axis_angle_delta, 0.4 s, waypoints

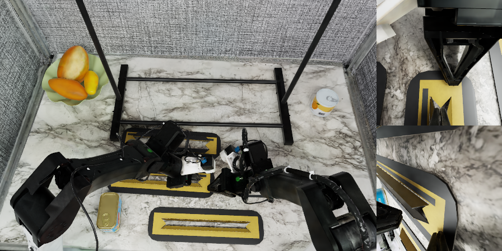R 251 -100 14, 7 73 -68, -1 -68 -74, 0. L 273 -53 41, -2 -65 -76, -100 5 -2, 0. Camera -42 -30 893, 50 0 -87, 1 -100 0

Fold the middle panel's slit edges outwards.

right position: -1.3 -1.2 -2.3; rotation: -0.82 0.52 -0.24 7.1
left position: -0.2 0.3 -1.5; rotation: 0.69 0.68 0.24 2.0
